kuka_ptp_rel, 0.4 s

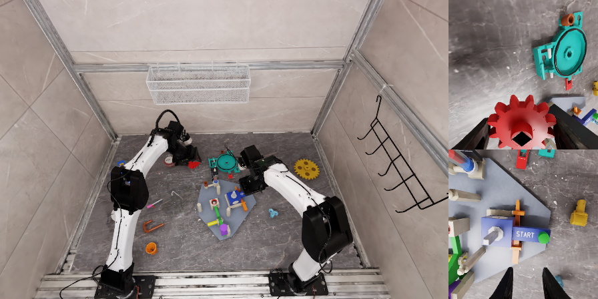R joints 24 96 74 -54 -1 3, 323 -151 119, 21 13 -97, 37 -93 -5, 32. L joints -15 139 127 -65 24 -18, 489 95 89, 10 -46 -88, -5 -89 45, 65. Camera -104 -50 896, 64 0 -77, -2 -100 -1

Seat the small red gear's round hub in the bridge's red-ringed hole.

R: PTP_REL {A1 -6.45, A2 2.95, A3 8.50, A4 8.55, A5 -23.39, A6 -16.93}
R: GRIP(77.1)
L: PTP_REL {A1 3.69, A2 -16.07, A3 -22.74, A4 24.02, A5 14.47, A6 -26.75}
L: GRIP(54.6)
